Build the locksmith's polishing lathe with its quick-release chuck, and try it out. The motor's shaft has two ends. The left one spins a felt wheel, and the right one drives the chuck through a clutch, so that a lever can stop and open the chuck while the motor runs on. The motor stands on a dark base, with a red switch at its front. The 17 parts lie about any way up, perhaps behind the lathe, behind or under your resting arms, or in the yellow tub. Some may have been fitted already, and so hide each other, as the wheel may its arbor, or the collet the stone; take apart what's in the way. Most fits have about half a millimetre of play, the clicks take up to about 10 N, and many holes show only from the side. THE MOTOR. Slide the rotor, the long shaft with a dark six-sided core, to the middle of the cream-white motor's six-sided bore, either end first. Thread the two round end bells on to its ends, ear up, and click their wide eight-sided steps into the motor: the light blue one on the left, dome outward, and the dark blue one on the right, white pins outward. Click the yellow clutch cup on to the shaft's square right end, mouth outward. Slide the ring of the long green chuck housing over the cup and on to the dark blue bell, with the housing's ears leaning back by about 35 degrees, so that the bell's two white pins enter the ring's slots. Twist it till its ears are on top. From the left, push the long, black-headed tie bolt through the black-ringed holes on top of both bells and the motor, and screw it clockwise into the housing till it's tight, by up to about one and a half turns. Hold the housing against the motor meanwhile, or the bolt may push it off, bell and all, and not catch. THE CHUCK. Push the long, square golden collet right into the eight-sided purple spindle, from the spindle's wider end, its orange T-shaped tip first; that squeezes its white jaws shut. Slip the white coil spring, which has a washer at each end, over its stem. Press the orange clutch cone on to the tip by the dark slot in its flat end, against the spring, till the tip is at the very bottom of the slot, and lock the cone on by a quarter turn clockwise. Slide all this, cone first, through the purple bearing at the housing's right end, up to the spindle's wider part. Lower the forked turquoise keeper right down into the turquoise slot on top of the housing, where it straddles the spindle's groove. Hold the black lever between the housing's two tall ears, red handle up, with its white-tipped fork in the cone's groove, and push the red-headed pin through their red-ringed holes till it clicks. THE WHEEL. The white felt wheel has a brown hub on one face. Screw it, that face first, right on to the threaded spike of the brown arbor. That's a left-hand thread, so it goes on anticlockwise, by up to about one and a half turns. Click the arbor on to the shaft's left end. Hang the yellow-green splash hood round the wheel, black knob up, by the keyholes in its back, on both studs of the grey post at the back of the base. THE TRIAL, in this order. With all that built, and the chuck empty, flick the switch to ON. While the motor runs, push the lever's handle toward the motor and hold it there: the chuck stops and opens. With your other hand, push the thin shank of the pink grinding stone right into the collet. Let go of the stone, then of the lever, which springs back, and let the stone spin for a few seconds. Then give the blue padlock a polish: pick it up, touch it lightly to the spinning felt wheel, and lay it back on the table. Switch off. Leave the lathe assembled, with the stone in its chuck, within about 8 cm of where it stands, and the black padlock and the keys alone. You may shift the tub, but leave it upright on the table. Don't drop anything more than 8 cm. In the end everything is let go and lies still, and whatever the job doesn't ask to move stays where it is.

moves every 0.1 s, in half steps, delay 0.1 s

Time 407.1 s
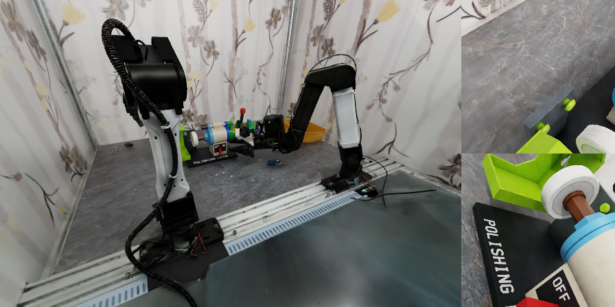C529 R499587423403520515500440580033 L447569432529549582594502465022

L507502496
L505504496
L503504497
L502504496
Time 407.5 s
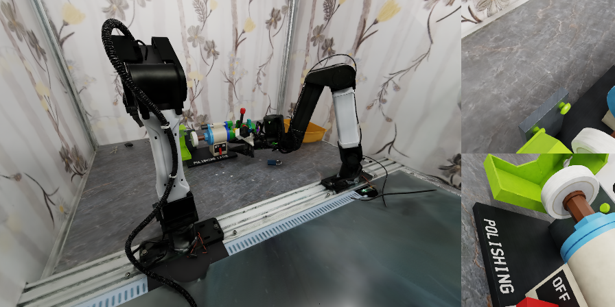C529 R499587423403520515500440580033 L448568432531548582593502464022

L500504497
L499504498
hold
hold
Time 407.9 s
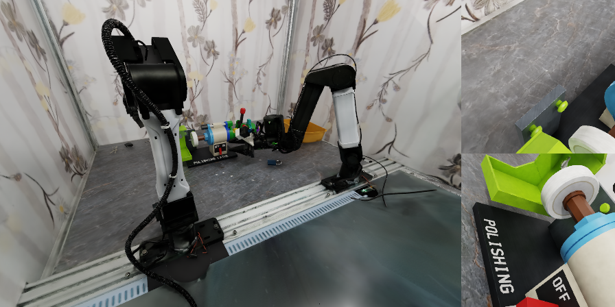C529 R499587423403520515500440580033 L448569431531548582593501464022

hold
L511498507
L520498512501498502490
L534498519
L539498522
L523496518500492503490
L513490515501490504490
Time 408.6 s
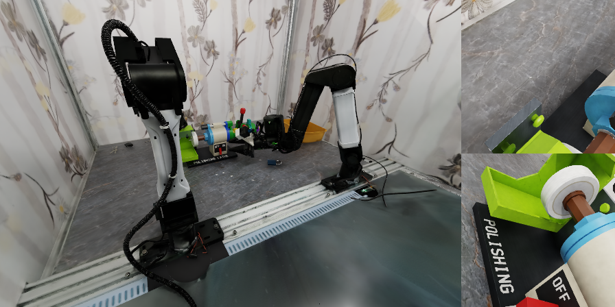C529 R499587423403520515500440580033 L457569434535548580592499460022

L507488515501490504490
L509488514501492504490
L505486512502492506490
L502484512502492506490
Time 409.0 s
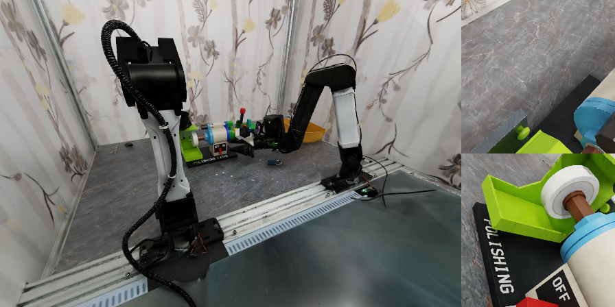C529 R499587423403520515500440580033 L460570435535549580592498461022

L499480514505492506490
L503478516505494506490
L500476516505494506490
L498476517505494506490
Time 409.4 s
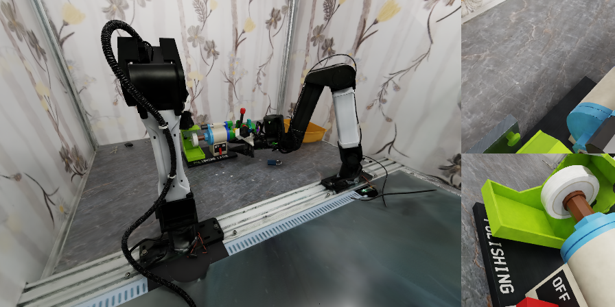C529 R499587423403520515500440580033 L462570436535550579592498461022

L495476519506494508490
L493474519506494508490
L490474519506494508490
L487476516508494506490
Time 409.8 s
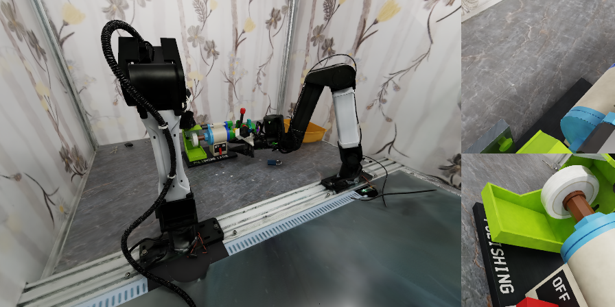C529 R499587423403520515500440580033 L463570436535550579592498461022

L486480514505494506490
L487480513505494506490
L487482513505494506490
L489484512504494505490
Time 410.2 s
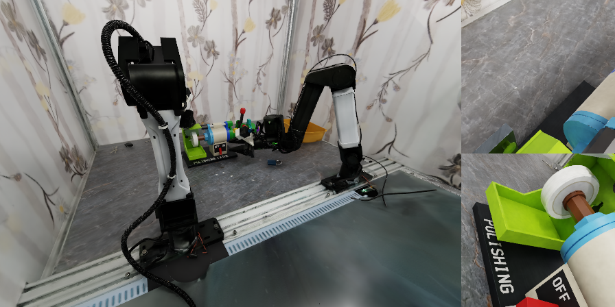C529 R499587423403520515500440580033 L462568437533549580592500462022

L494490508503496503490
L497494505
L500496503
hold
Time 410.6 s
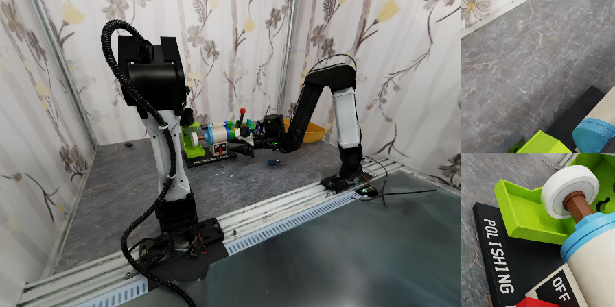C529 R499587423403520515500440580033 L461567438531549581593501464022

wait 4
L503500503
L501498504
L501500504
L498502507
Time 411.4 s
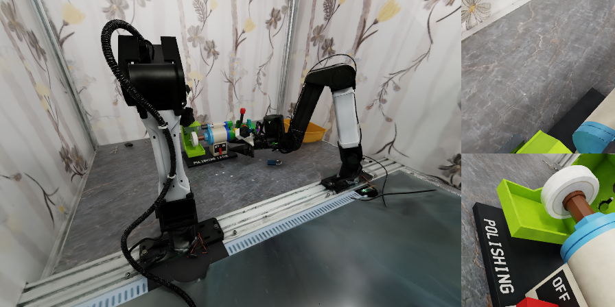C529 R499587423403520515500440580033 L461566439531549582593502464022

L497506505
L495506507
L495504509
L493502511
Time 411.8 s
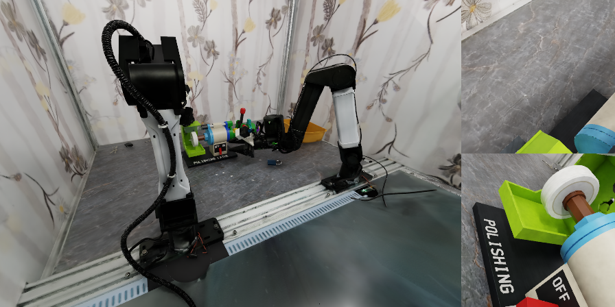C529 R499587423403520515500440580033 L461567439531549581593501464022

L493500511
L500500500500500500490
L500500500
hold
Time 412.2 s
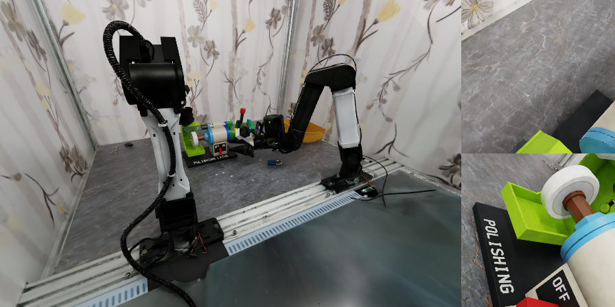C529 R499587423403520515500440580033 L461567440531549581593501464022

hold
L499500498501500502490
L494500499505500503490
L494502499
L496502501
L497506500
L497510500
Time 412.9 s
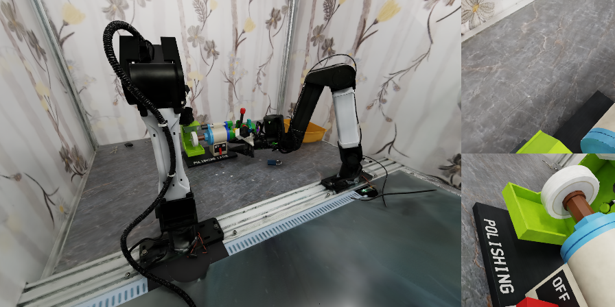C529 R499587423403520515500440580033 L460567441530549582593501465022

L497512500
L499518498
L499520498
L497522497
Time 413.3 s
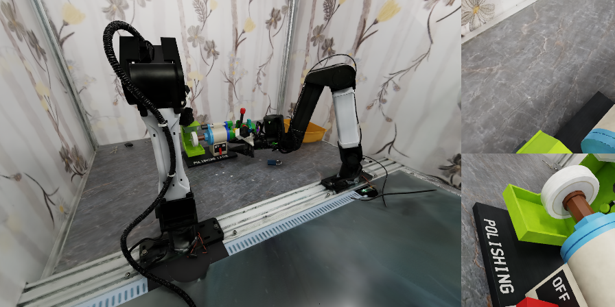C529 R499587423403520515500440580033 L461567441530548582593502464022

L497520497
L497520497
L496520498
L496520498
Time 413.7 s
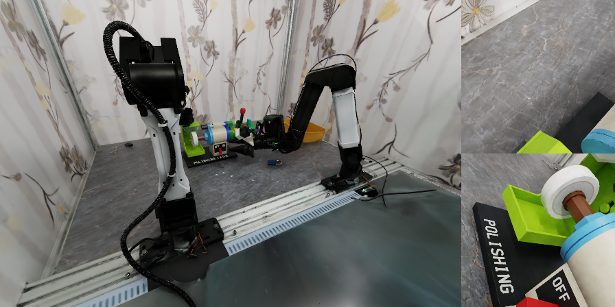C529 R499587423403520515500440580033 L461567441531548582593502464022

L496520498
L496520498
L496520498
L496520498
L496520498
L496520498
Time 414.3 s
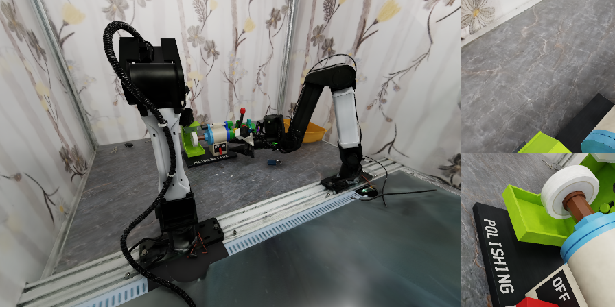C529 R499587423403520515500440580033 L461567441531547583593502464022

L496520498
L497508497494500499490
L497498497495500497490
L497500497495500497490
L499502498495502497490
L500506497495502497490
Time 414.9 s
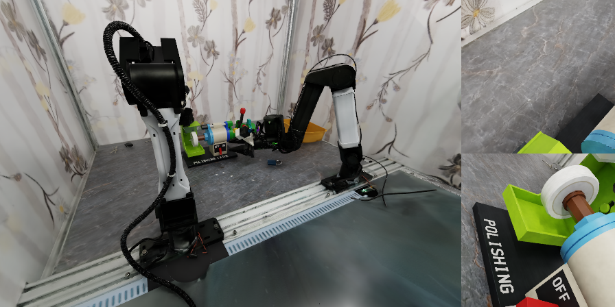C529 R499587423403520515500440580033 L461567441531547583593502464022

L500508497495502497490
L502510499495502497490
L500514497495502497490
L500516497495502497490
L502518499495502497490
L502518499495502497490
L502518499495502497490
L500518497495502497490
L500518497495502497490
L503518497
L502512496
L503506495
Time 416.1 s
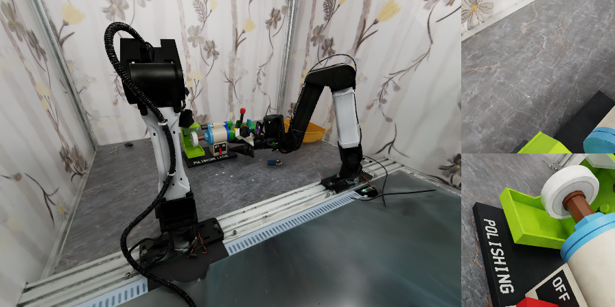C529 R499587423403520515500440580033 L460570441532548582593500464022

L503500495
L505500493
L503500495
L503500495
L503500495
L503500495
L503500495
L503500495
L503500495
L503500495
L503500495
L503500497
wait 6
L500500497500500500514
L500500497500500500512
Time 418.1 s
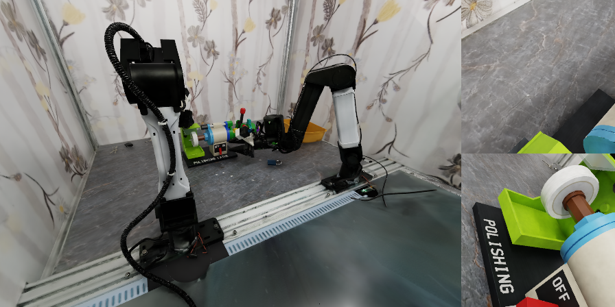C529 R499587423403520515500440580033 L460570441532548582593500464022

L500500497500500500511
L495496507
L495496509
L495496509
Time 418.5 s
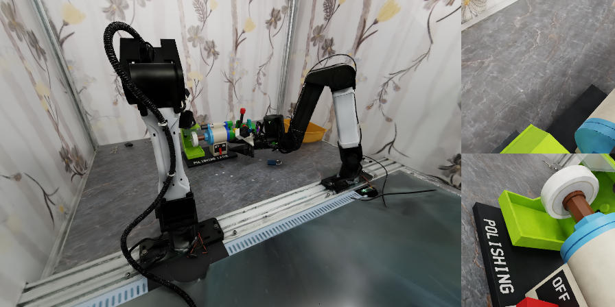C529 R499587423403520515500440580033 L461570439533549581593499463033

R526504512495502491500 L491478486503494503500
R550506523490502482500 L488460461504490502500
R570506528485502476500 L488446442504488502500
R580512527481500471500 L515454443503478500500
R585530518478496464500 L545474457502472499500
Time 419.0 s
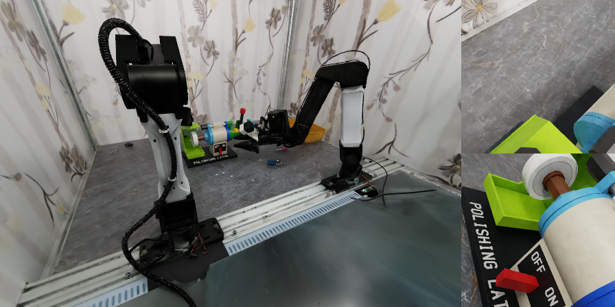C529 R507583429405525519501442582033 L460561433528545585595502468033

R583546509477494460500 L549500472497466497500
R585552505475492458500 L541518481496458495500
R589554501473492458500 L527520488500448497500
R585552499471492459500 L518518490503446500500
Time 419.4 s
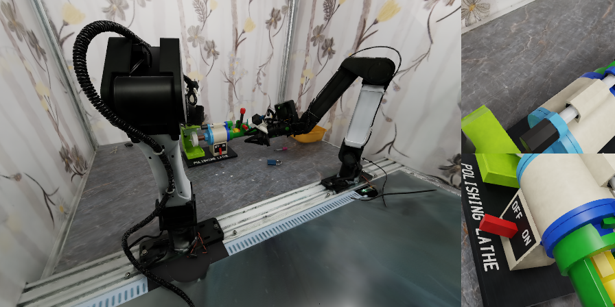C529 R517584435409537520497448585033 L473563427522548585597500475033

R585546499472492461500 L520520493507444499492
R584538500471490462500 L515522496511440501492
R577528501473490465500 L512524495513442500495
R576524497472490466500 L509528495513442500500
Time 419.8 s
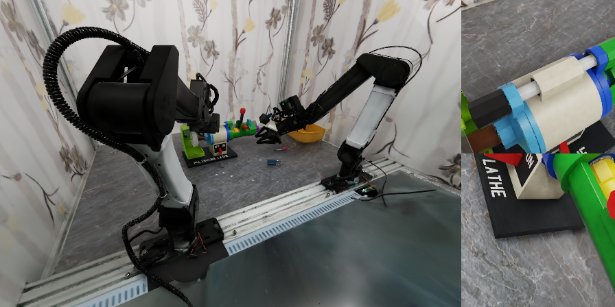C529 R532588442419556518492459591033 L484571423506550586600501493027

R576524491470490467500 L505534496514440498500
R582524492470490467500 L509548495513440500500
R558520483475490476500 L497534497511452501500
R555518478475488479500 L492534496513452500500
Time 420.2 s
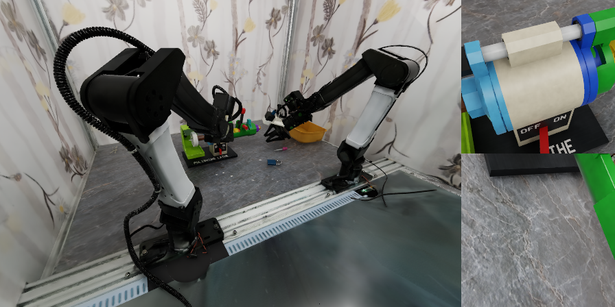C529 R544590447428568515489467594033 L492579420491550586600502509027

R559518480472490476500 L495536497516452500500
R570516491471492475500 L509558492513452500500
R555516488473492481500 L505552491510460502500
R561522483471492477500 L487550506511462501500
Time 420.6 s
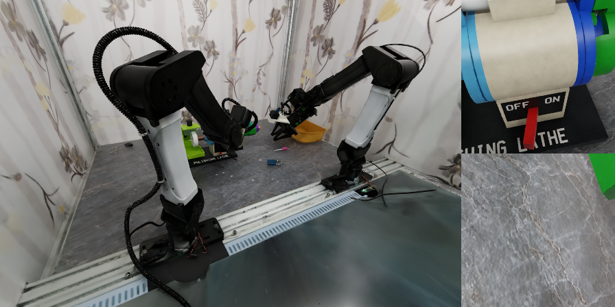C529 R552590451436576511486474596033 L496588419479549585597502523027

R568522482468492474500 L478544521514464501500
R572516489468494474500 L480552529514468501500
R557514484472494479500 L485534526514474501500
R548518473473494481500 L487502522516480500500
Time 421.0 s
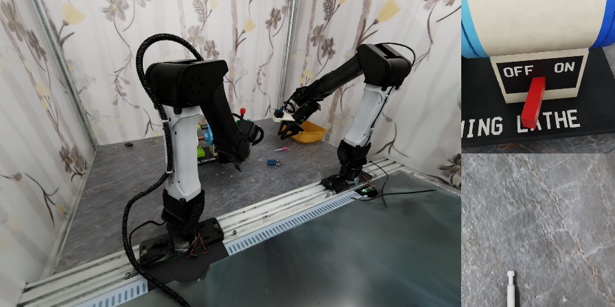C529 R560591454443582507485481597033 L495598420470549582595503532027

R545518470472494482500 L488480517516484500500
R545514476475496482500 L487480513514486501500
R540512479476496484500 L486486509509488505500
R534512475477496488500 L487490506508488506500
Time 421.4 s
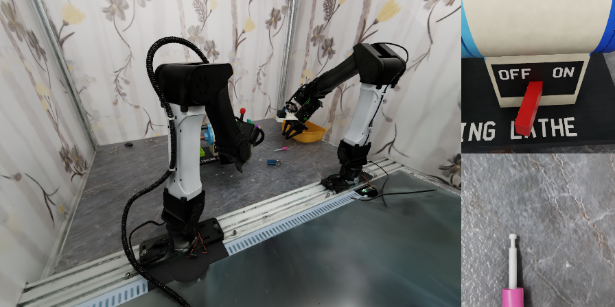C529 R566592456449586503483487598033 L495598422469546583594499535027

R529512473477496488500 L485492504506488508500
R527512473478498490500 L487494503505490506500
R525508474478498490500 L488498502504492505500
R524508475478498492500 L493500501
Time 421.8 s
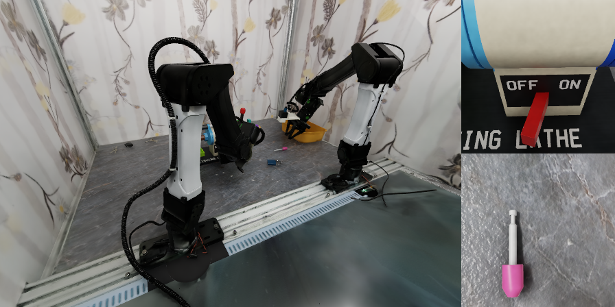C529 R570592457453588501483490598033 L494597423465543583592500538027

R521508475478498492500
R515508472479496494500
R510508468481496495500
R509508467482496497500
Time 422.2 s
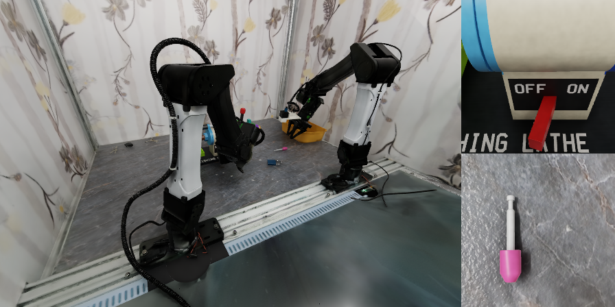C529 R572593458455589499483492598033 L493597423463542583592501540027

R507506468482498497500
R507506468482498500500
R505506472483498498500
R504504476487498500500
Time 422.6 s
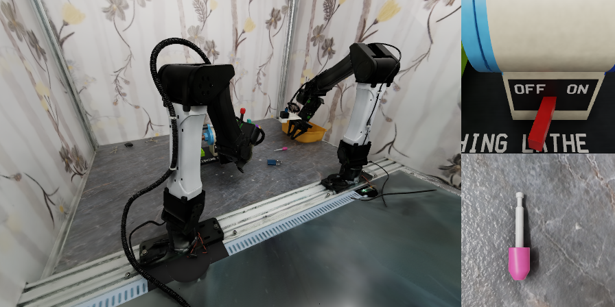C529 R573594456457590495482496598033 L493597423463542583592501540027

R499500483490500501500
R498498488
R496498493
R496498498
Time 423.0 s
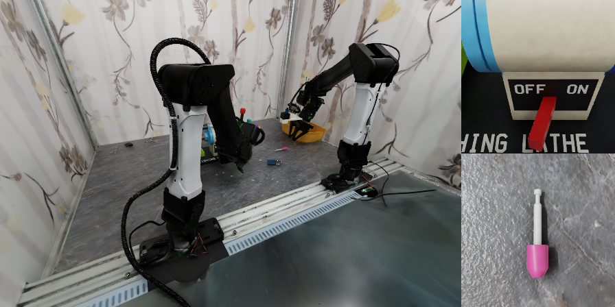C529 R573594454457590492481500598033 L493597423463542583592501540027

R494498499
R496498501
hold
hold
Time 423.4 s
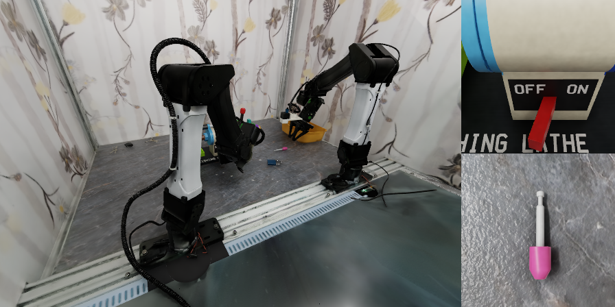C529 R573594453457590491481501598033 L493597423463542583592501540027

hold
hold
R489518499 L491508518
R477536498 L483516535
R469554497 L477522548
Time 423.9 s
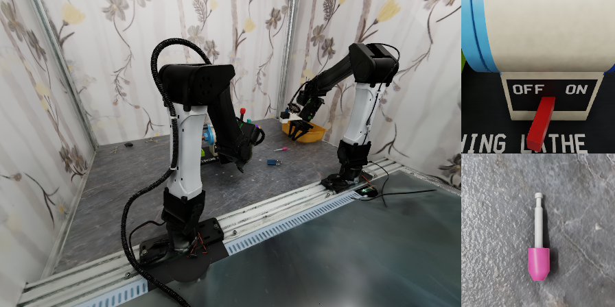C529 R572594454456590492482500598033 L492598425463542583591500541027

R465566490 L475520555
R468564493 L502508543
R472558497 L524498532502506499500
R477548501 L535492520502506499500
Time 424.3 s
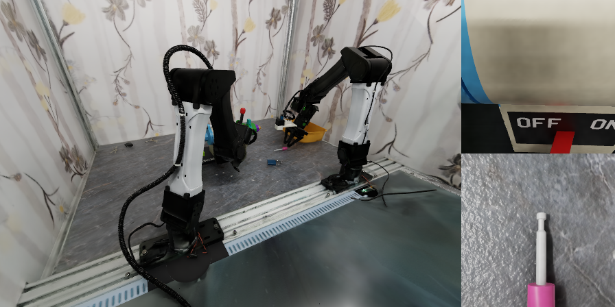C529 R568602453457590490482502598033 L489601431461543582591501542027

R483540501 L536496515
R489526499 L530504508
R495518497 L539504512
R498514494 L536502509500506497500
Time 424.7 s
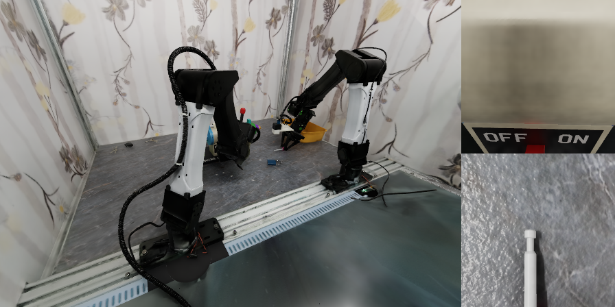C529 R565607454456589492483500598033 L493600434461542582591502542027

R499514490 L525500505
R501514489 L503502497
R500514487 L492502494
R499510490 L500494482
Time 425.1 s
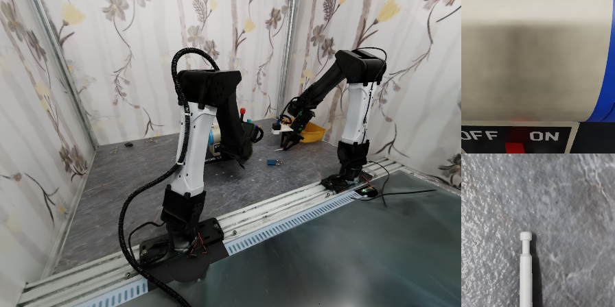C529 R565607453456589492483500598033 L495600434462542583591501541027

R500506497 L510490468
L515482464
L511478470
R503502500502500499467 L504480471
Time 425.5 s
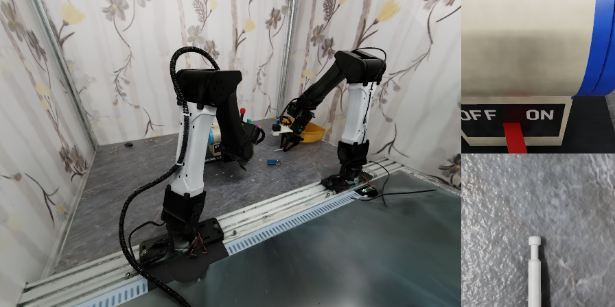C529 R564608453456589492482500598033 L497600432465543583592500539027

R504502499502500499467 L496484470
R503502500502500499486 L496486467
R503502500502500499485 L494484468
R503502500502500499485 L491484471498494504500
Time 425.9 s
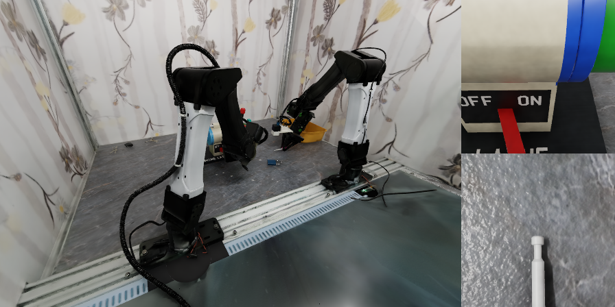C529 R564608453456589492482500598015 L499598429466543584593499538027

L490486469498494504500
L490486472498494504500
L488488476501496504500
L485490482499496506500
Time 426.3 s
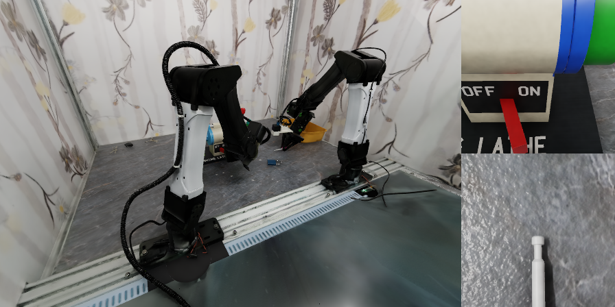C529 R564608453456589492482500598015 L500597427466543583592498538027

L483492483499496506500
L484490487501496504500
L486490486501496504500
L486490486501496504500
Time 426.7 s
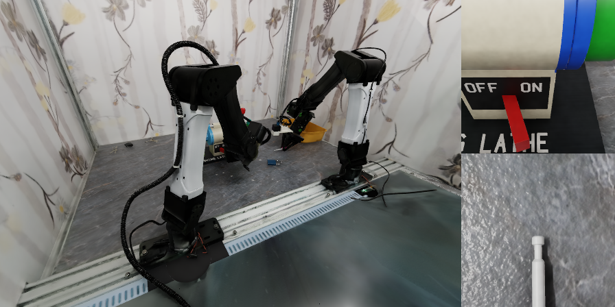C529 R564608453456589492482500598015 L500597426466543583592499539027

L488492489
L492496494
L496502495
L497504497
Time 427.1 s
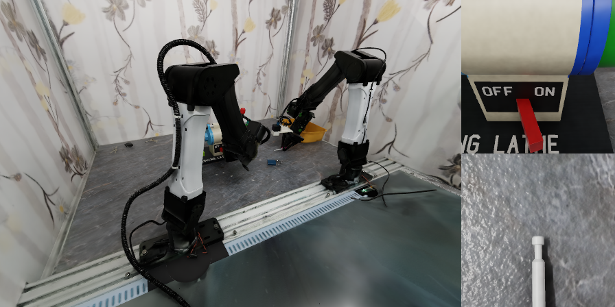C529 R564608453456589492482500598015 L498596425464542583592500540027

hold
hold
hold
hold
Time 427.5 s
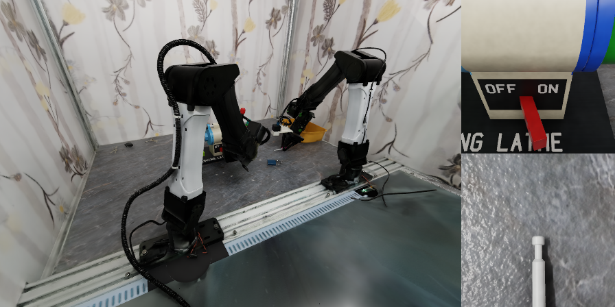C529 R564608453456589492482500598015 L498596425463542583592501540027

hold
hold
hold
hold
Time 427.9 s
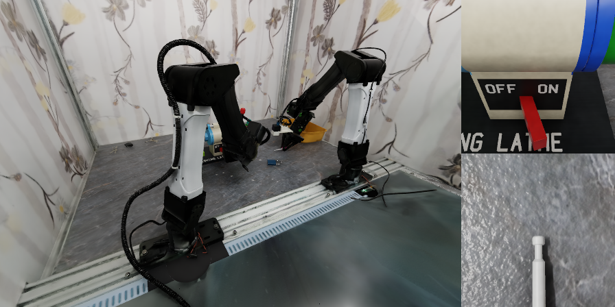C529 R564608453456589492482500598015 L498596425463542583592501540027

hold
hold
hold
hold
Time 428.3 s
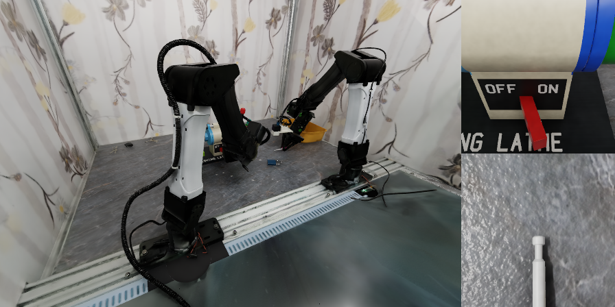C529 R564608453456589492482500598015 L498596425463542583592501540027

hold
hold
hold
hold
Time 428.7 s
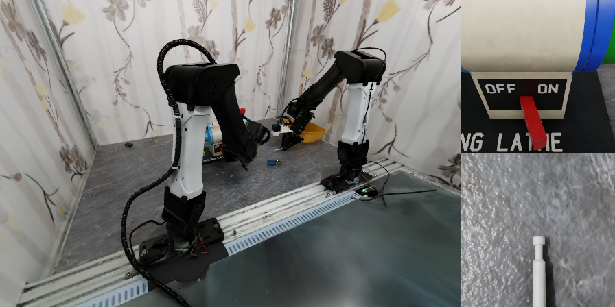C529 R564608453456589492482500598015 L498596425463542583592501540027

hold
hold
hold
hold
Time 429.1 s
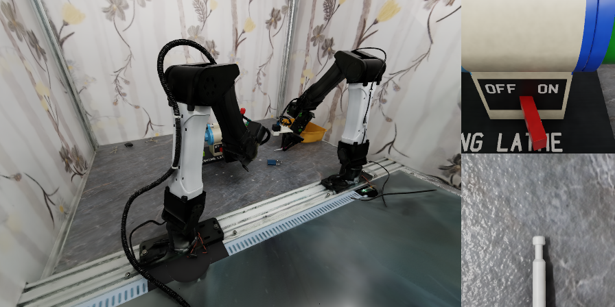C529 R564608453456589492482500598015 L498596425463542583592501540027

hold
hold
hold
hold
